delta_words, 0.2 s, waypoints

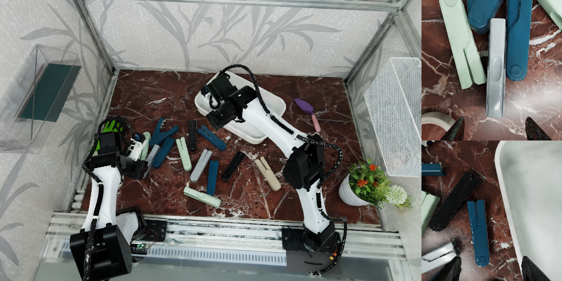R 34 799 524, -24 91 34, 76 -4 65, 56. L -259 864 359, 14 92 37, 93 0 -36, 60. Camera 950, 1 88 47, 100 -1 0

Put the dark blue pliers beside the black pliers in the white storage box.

R left 26 down 48 near 13 tipnear 8 ccw 6 tipright 5 open 1 L right 3 up 9 away 2 tipaway 1 cw 1 tipright 1 close 1
